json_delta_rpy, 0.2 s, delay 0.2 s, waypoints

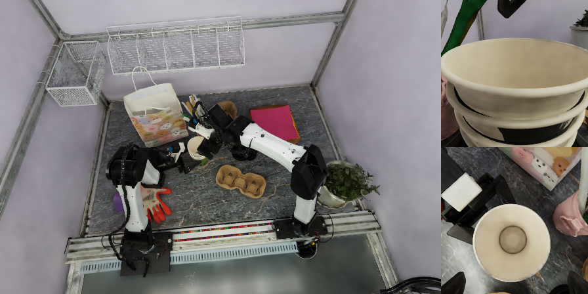R 325 40 186, 29 49 -82, 86 -51 -1, 92. L 335 94 83, 26 -97 -4, -97 -26 2, 77. Camera -145 6 979, 49 -2 -87, -9 -100 -2

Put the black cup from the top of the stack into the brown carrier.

{"right": {"position": {"x": 12.7, "y": 31.1, "z": -27.6}, "rotation": {"roll": 0.3, "pitch": -0.2, "yaw": 0.0}, "grip": 1.00}, "left": {"position": {"x": 0.0, "y": 0.0, "z": 0.2}, "rotation": {"roll": -0.1, "pitch": -0.3, "yaw": -0.2}, "grip": 0.82}}
